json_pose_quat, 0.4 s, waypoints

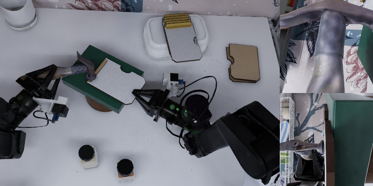R 347 -12 125, 47 88 -2, -1 -2 -100, 5. L 381 219 176, 81 -59 9, 0 -15 -99, 31. Camera -12 4 833, 45 -3 -89, 1 -100 4
{"right": {"position": [0.347, -0.012, 0.125], "rotation": [0.680, -0.692, 0.174, -0.169], "gripper": 0.005}, "left": {"position": [0.381, 0.219, 0.176], "rotation": [0.295, -0.341, 0.582, -0.677], "gripper": 0.031}}

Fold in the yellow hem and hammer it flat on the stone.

{"right": {"position": [0.346, -0.012, 0.131], "rotation": [0.677, -0.694, 0.178, -0.167], "gripper": 0.000}, "left": {"position": [0.377, 0.223, 0.203], "rotation": [0.271, -0.352, 0.553, -0.705], "gripper": 0.001}}
